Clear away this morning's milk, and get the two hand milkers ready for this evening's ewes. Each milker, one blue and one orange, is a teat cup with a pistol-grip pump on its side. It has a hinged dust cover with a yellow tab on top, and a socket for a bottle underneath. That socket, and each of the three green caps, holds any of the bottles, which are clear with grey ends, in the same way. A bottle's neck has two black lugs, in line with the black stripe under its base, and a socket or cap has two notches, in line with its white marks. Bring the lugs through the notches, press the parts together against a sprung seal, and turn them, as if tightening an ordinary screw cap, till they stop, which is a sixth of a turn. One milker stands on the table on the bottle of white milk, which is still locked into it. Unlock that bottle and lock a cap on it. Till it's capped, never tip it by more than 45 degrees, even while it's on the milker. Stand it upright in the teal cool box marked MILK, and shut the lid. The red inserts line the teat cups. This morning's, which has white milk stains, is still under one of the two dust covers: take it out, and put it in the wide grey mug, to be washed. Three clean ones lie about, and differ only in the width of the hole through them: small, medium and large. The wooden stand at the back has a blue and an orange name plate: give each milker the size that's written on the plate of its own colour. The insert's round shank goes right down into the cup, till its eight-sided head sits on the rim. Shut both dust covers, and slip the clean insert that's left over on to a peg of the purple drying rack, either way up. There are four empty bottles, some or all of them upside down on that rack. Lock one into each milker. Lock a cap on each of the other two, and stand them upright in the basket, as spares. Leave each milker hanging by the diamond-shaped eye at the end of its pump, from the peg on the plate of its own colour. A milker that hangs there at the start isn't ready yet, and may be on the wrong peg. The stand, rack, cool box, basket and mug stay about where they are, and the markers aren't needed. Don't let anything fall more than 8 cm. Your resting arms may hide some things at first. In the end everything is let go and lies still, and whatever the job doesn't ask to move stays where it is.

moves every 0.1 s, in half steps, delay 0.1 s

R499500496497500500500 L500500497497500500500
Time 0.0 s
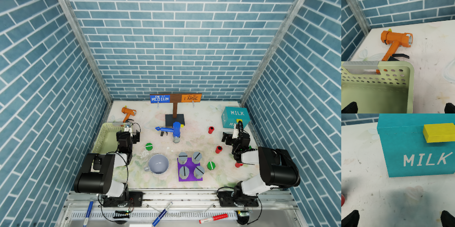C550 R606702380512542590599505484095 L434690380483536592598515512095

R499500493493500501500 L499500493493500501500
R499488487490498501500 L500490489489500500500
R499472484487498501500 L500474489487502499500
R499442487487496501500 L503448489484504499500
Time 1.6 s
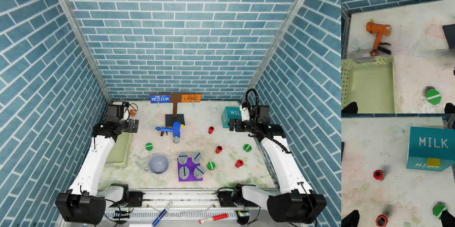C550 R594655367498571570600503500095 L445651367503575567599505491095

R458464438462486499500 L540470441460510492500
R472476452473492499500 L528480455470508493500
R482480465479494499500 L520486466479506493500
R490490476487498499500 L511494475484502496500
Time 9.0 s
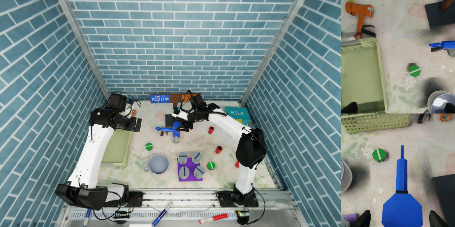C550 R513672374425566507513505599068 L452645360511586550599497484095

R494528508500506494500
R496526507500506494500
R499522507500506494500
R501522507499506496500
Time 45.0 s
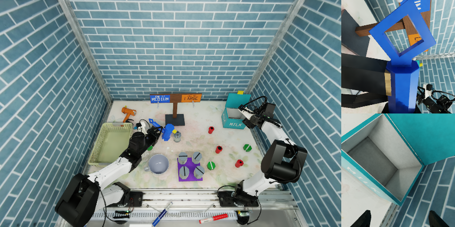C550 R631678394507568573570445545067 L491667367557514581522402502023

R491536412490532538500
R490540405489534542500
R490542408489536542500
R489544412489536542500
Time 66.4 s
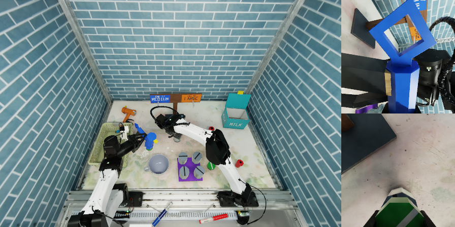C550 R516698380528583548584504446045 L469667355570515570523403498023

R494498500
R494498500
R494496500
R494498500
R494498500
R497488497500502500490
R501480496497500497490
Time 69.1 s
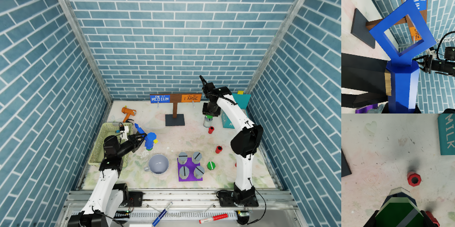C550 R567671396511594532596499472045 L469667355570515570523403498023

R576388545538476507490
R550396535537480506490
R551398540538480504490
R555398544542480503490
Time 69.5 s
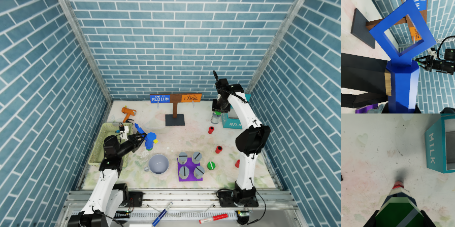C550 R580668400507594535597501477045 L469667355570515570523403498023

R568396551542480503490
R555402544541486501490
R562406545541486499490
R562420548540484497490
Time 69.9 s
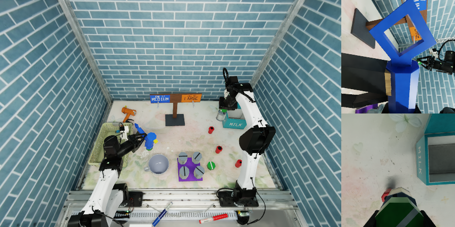C550 R590666404505592539598503481045 L469667355570515570523403498023

R572426552538484496490
R582436554537486497490
R592444555534486494490
R588452557534486494490
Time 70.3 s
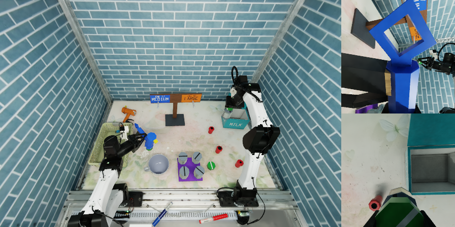C550 R601665407503590543599504484045 L469667355570515570523403498023

R555444549534486494490
R547442544534486494490
R544440541533488493490
R545446540531490494490
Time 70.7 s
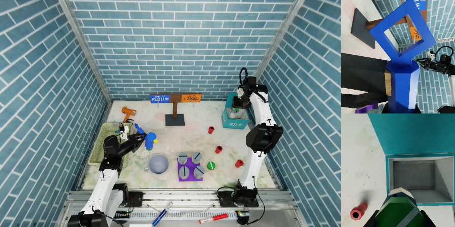C550 R611668410503590544599503486045 L469667355570515570523403498023

R547452538528492494490
R545450537528494494490
R534442534530494493490
R525436534530494493490
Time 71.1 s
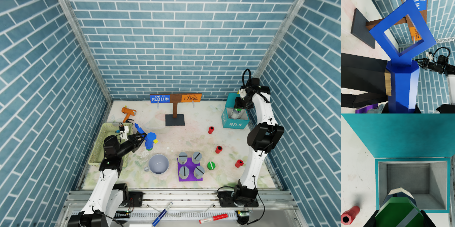C550 R617671411503590544599503487045 L469667355570515570523403498023

R524440530528494494490
R527442527527496493490
R530446527525498494490
R530448527525498494490
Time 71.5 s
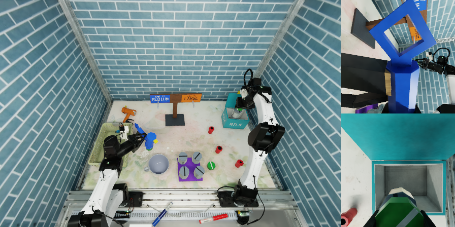C550 R619671412503589546599503487045 L469667355570515570523403498023

R527450527525498494490
R523450525524496493490
R518450524523496494490
R514446525523496494490
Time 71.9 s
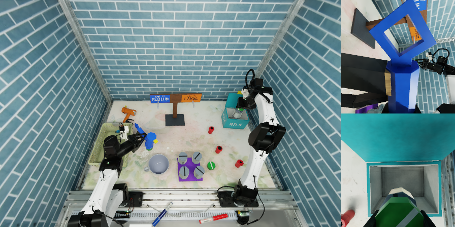C550 R621672412503589546599504486045 L469667355570515570523403498023

R511444525524496493490
R513438524525496494490
R511434523527496493490
R510434521525496494490
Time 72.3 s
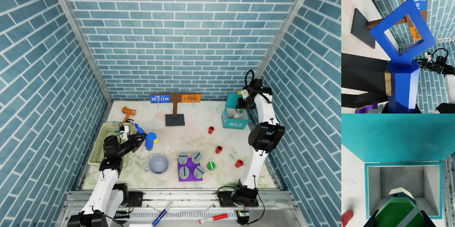C550 R622673413503589546599503486045 L469667355570515570523403498023

R508438517523496494490
R503444508518498496490
R500450506514498497490
R497466503510498499490
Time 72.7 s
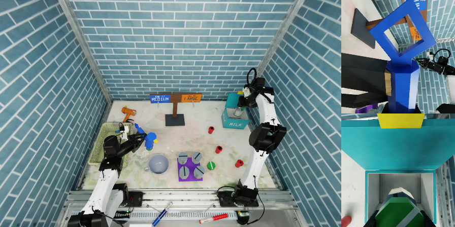C550 R623668415504585552599502488045 L469667355570515570523403498023

R499486501
R500506500
R500514500
R500514500
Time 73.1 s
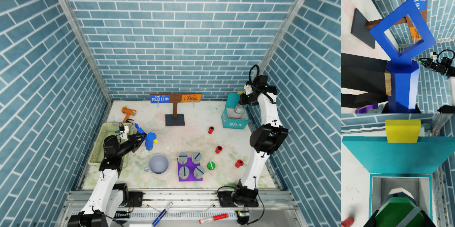C550 R623664415504582556599502489045 L469667355570515570523403498023

R500514500
R500514500
R501514499
R500514500
R500514500
R501514499
R501512499
R500512500
R500512500
R500510500
R500504500
hold
R500496500
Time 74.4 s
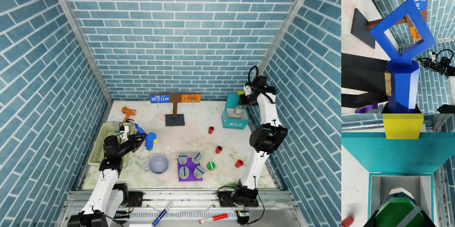C550 R623666415504584555599502489045 L469667355570515570523403498023

hold
R503500506503502500490
R504502510506502497490
R506520514507502499490
R507540518508502497490
R507558513506502497490
R507552510510502496490
R507540513516502496490
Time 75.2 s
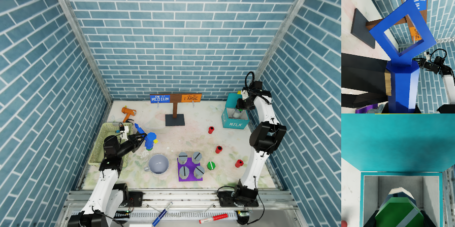C550 R623678416503586551599503489045 L469667355570515570523403498023

R507528513520502494490
R507500516521502493490
R507490516520502494490
R508484514520502494490
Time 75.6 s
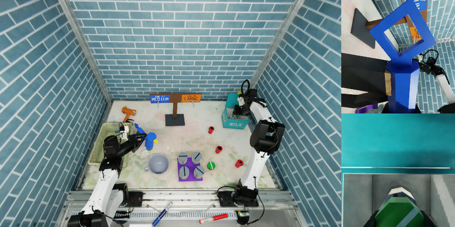C550 R623691415503587550599503489045 L469667355570515570523403498023

R506490508516502496490
R504494501513502496490
R503490500510500496490
R503486500510500496490
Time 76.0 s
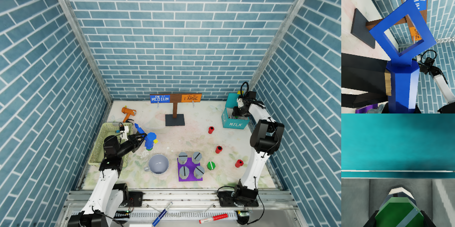C550 R623695416503585552599503489045 L469667355570515570523403498023

R503484500510502496490
R503490497508502497490
R501492496506502497490
R501496493
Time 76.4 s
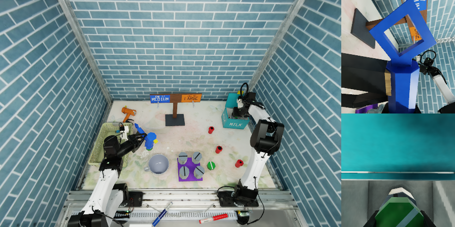C550 R623696417504584554599503489045 L469667355570515570523403498023

R500500492
R500500489
R500500489
R500500489
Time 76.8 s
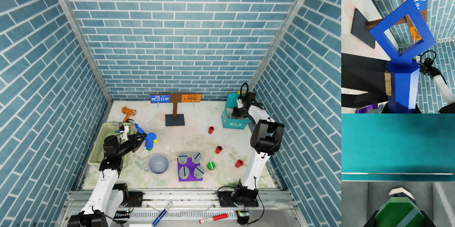C550 R623696417504583555599502489045 L469667355570515570523403498023

R500500489
R500500489
R500500489
R500498489
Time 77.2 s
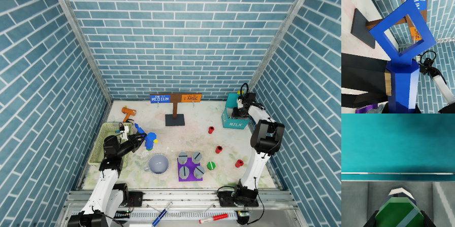C550 R623696417504583556599502489045 L469667355570515570523403498023

R500500489
R500500492
R500500494
R500500494
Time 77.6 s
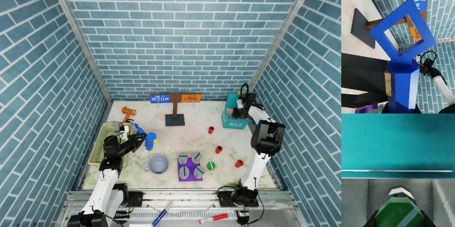C550 R623696416505583556599502489045 L469667355570515570523403498023

R500500494
R499500496
R500500494
R499500496
R499500496
hold
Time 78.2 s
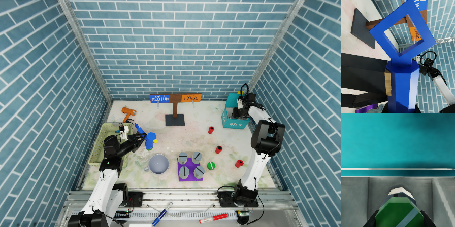C550 R623696416505583556599502488045 L469667355570515570523403498023

hold
hold
hold
hold
R499500501499500501523
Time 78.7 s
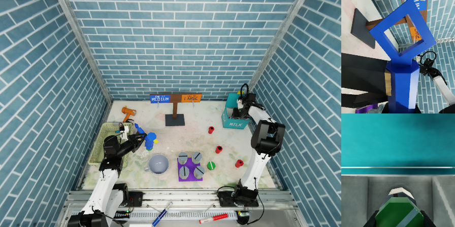C550 R623696415505583555599502488045 L469667355570515570523403498023

R500502500499500501523
R500500500499500501521
R501498507
R501492504
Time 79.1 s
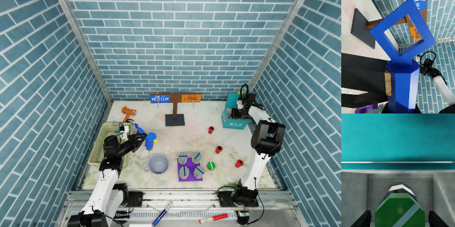C550 R623697414505585553599502488067 L469667355570515570523403498023

R501490501503498500500
R499474490500498500500
R496458479
R497428483508498500500
R500406492516500499500
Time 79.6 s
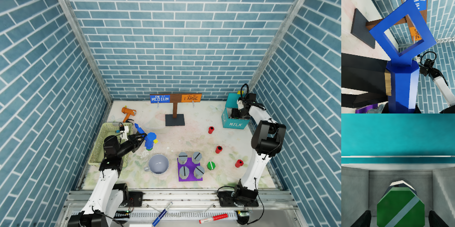C550 R622694412504585552599502488067 L469667355570515570523403498023

R500392520527498499500
R499386544535498499500
R500380568544498499500
R500374579549496499500
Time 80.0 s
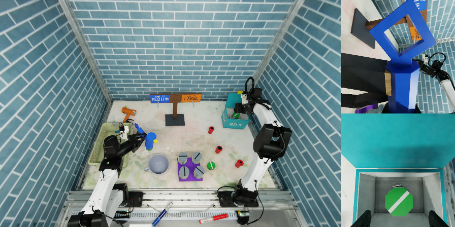C550 R623678414507578562599502488067 L469667355570515570523403498023

R500370585551496497495
R500372585552496496495
R499400569542496497500
R497434557533496499500
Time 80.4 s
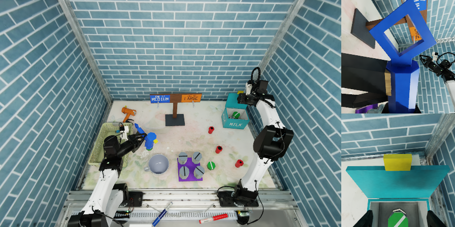C550 R625659424509563577599502487063 L469667355570515570523403498023

R496468541520496500500
R494486534513496501500
R494498531510496501500
R494502528510496501500
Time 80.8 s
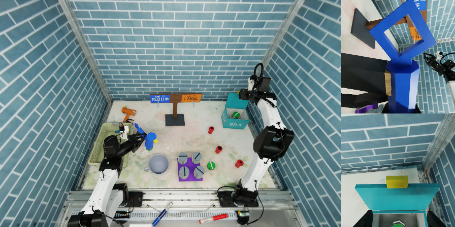C550 R625653427510556582599502487063 L469667355570515570523403498023

R494506528507494501500
R493508527507494501500
R494510523504496501500
R496508516
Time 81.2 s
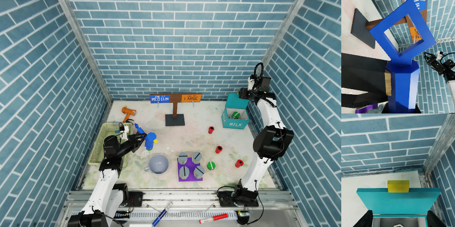C550 R625653429508555583599503488063 L469667355570515570523403498023

R496502510
R497494506
R499494501
hold
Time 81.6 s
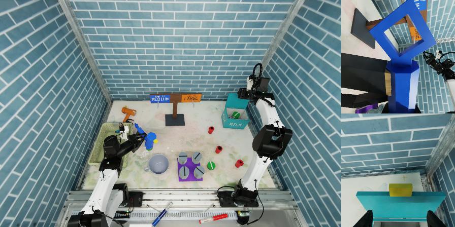C550 R624654430507554584599503489063 L469667355570515570523403498023

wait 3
R501504504
R503508508
R504516521
R506526528
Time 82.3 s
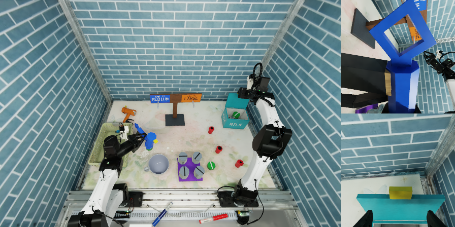C550 R625653431507553585599503489063 L469667355570515570523403498023

R504530533
R504528530
R503518525
R503508517
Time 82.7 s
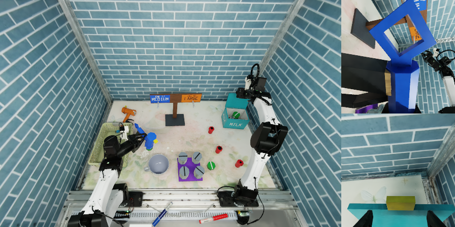C550 R625658436507554584599503490063 L469667355570515570523403498023

R504504513
R504506513
R504508516
R503512514
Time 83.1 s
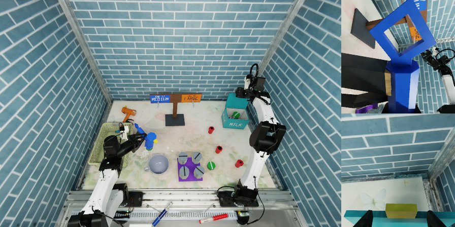C550 R625659439507554584599504490063 L469667355570515570523403498023

R504512513
R503508511
R504504507
R504502504
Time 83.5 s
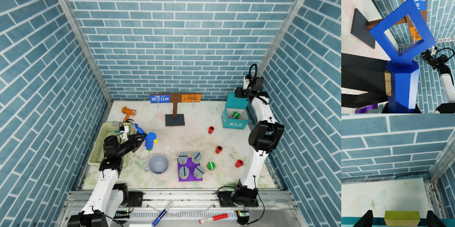C550 R625661440506554584599504490063 L469667355570515570523403498023

R504502501
R504502501
R504502501
R504502501
R504502501
R504502501
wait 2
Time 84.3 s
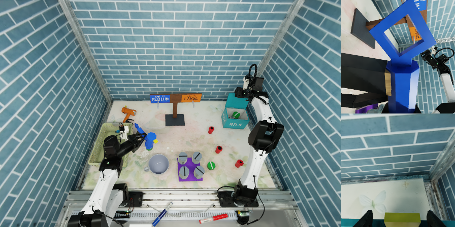C550 R625661441506554584599504490063 L469667355570515570523403498023

hold
R500498500500500500495
R500500500500500500495
R500500500500500500495
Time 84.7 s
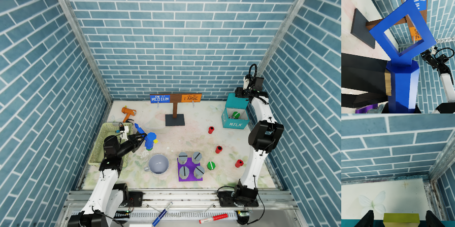C550 R626661441507554584599503490059 L469667355570515570523403498023

R500502500500500500495
R500502500500500500495
R499502499500500500495
R499502499500500500495
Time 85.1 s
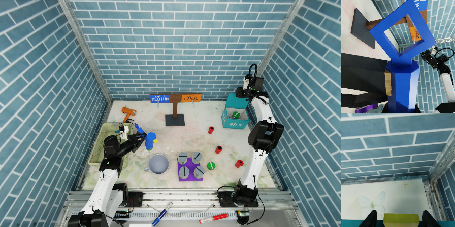C550 R626661441507553584599503490052 L469667355570515570523403498023

R499504499500500500495
R499504499499500501495
R499506499499500501495
R500506497499500501495
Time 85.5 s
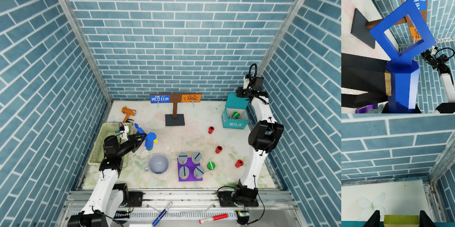C550 R626660441507553585599503490045 L469667355570515570523403498023

R500506497497500500495
R500506497497500500495
R500506497497500500495
R500504497499500501495
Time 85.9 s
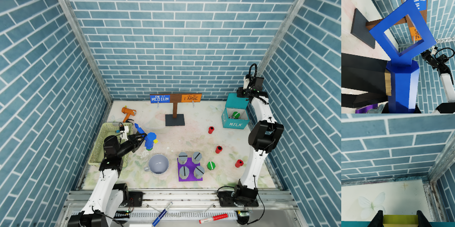C550 R626660441508553585599503489038 L469667355570515570523403498023

R497504497499498501495
R497504497499498501495
R497504497499498501495
R497504497499498501495
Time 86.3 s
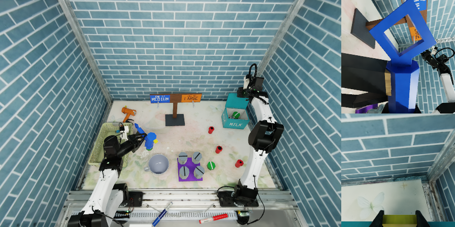C550 R626660441508553584599503489036 L469667355570515570523403498023

R497504497499498501509
R497504497
R497504497
R497504497
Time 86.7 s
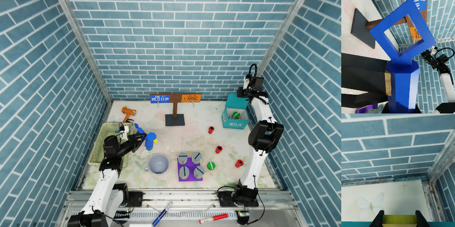C550 R626660441508553585599503489036 L469667355570515570523403498023

R497504497
R497504497
R497504497
R497504497
R497504497
R497504497
R499504496
R497504497
R497504497
R497504497
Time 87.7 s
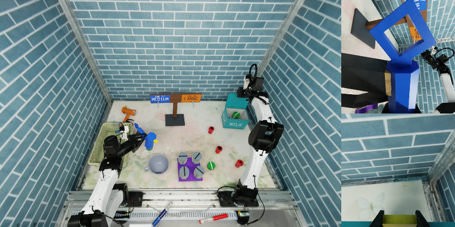C550 R626660441508552585599503489036 L469667355570515570523403498023

R497504497
R497504497
R497504497
R497504497
R497504497
R499504496
R499504496
R497504497
R497504497
R499502496
R497504497
R503498494501500499500
R506492492504502499500
R504486479507500499500
R503482469510500499500
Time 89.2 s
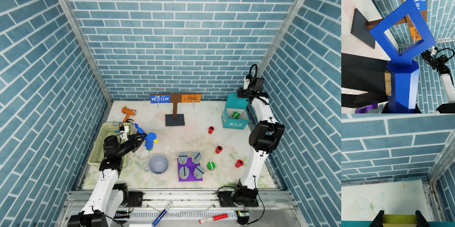C550 R626660440507552585599503489036 L469667355570515570523403498023

R501482459513502499500
R501480456514502497500
R503482458517502497500
R503480460520502497500
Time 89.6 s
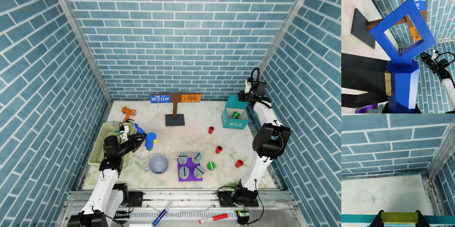C550 R625660432507550586599503490036 L469667355570515570523403498023

R504482462520502497500
R503484463521502499500
R503486466523502497500
R504488467523502497500
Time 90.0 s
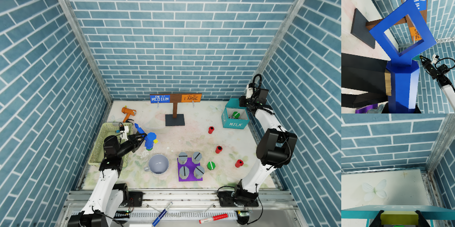C550 R624661422507547588599503490036 L469667355570515570523403498023

R504490470525502497500
R506492472525502497500
R506494475527502496500
R506492477528502497500
